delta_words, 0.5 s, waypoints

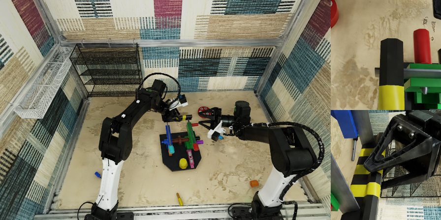R 166 694 544, -96 12 24, -10 -99 11, 58. L 56 721 577, 70 71 6, 13 -4 -99, 38. Camera 872, -1 76 65, 100 1 0

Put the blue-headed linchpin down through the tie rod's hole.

R right 0 tipaway 1 open 1 L down 2 near 1 tipnear 1 open 1
